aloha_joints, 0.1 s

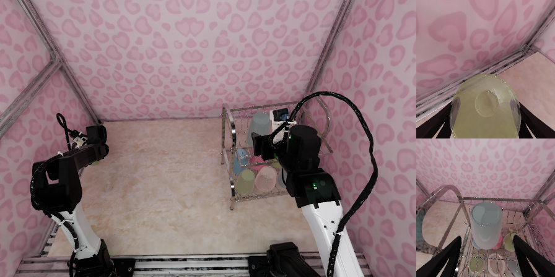R joints 7 52 68 -34 -4 -3, 308 -257 371, 93 19 -33, 20 -98 1, 84. L joints 10 111 71 -9 -37 -35, 457 486 94, 41 69 -60, 86 -51 0, 83. Camera -132 -77 875, 64 1 -76, -1 -100 -2
[0.171, 1.936, 1.247, -0.150, -0.644, -0.603, 0.88, 0.127, 0.916, 1.191, -0.599, -0.075, -0.045, 0.90]

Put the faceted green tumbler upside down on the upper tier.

[0.107, 1.782, 1.207, -0.213, -0.611, -0.690, 0.45, 0.118, 0.828, 1.247, -0.774, -0.076, -0.044, 0.90]
